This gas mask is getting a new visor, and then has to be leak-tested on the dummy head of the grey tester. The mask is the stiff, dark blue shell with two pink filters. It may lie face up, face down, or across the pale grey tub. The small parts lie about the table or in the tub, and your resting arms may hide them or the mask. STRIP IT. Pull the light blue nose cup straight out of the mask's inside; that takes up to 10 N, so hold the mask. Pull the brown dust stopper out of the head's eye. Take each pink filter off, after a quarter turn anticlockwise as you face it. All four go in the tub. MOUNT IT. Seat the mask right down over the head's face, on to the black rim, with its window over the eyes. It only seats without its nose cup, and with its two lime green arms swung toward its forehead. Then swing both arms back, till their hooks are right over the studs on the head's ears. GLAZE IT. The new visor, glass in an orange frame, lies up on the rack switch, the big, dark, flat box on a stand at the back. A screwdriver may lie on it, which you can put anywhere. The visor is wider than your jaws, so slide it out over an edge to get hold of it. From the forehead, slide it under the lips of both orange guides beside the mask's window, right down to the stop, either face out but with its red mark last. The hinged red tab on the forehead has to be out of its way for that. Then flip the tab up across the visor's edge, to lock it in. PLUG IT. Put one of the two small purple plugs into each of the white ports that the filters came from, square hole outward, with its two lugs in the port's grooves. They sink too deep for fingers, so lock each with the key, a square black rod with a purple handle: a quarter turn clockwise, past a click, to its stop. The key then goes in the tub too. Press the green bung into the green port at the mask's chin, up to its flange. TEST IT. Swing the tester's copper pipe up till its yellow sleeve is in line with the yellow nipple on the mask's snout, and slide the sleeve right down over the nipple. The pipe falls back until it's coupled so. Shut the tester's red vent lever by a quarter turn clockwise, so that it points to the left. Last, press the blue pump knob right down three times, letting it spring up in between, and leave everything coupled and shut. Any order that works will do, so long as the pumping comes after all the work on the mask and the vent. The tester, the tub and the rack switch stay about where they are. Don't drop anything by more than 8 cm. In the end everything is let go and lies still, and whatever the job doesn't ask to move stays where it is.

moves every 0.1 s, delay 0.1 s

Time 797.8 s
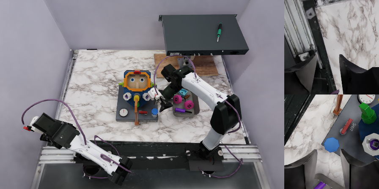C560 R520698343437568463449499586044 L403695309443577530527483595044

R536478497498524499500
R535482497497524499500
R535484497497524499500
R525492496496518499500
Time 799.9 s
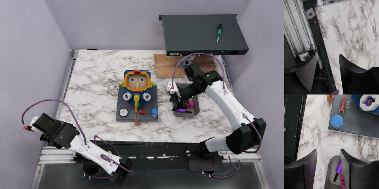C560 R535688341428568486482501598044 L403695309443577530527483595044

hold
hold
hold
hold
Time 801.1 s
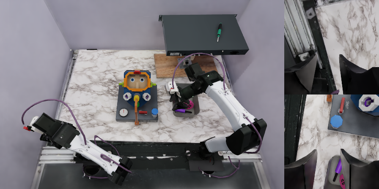C560 R535688341428568487482500598044 L403695309443577530527483595044

hold
hold
hold
hold
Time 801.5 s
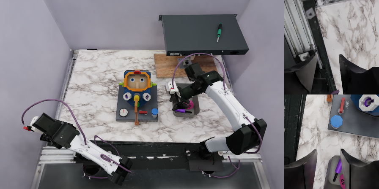C560 R535688341428568487482500598044 L403695309443577530527483595044

done
